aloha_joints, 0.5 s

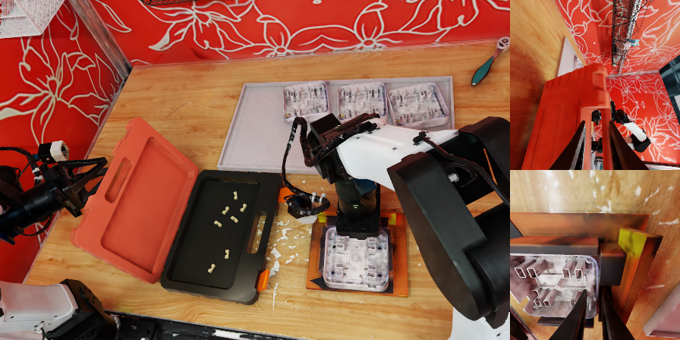R joints 35 99 60 -52 0 -58, 235 -143 39, -2 0 -100, 100 3 -2, 21. L joints 44 70 36 -44 82 -3, 250 309 195, 70 -71 -13, -1 -19 98, 32. Camera -92 -191 705, 53 32 -79, 19 -95 -26
[0.766, 1.217, 0.627, -0.772, 1.432, -0.061, 0.34, 0.617, 1.725, 1.049, -0.911, -0.001, -1.004, 0.22]

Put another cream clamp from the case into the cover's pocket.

[0.766, 1.217, 0.627, -0.772, 1.432, -0.061, 0.35, 0.784, 1.772, 1.325, -0.993, -0.072, -0.568, 0.23]
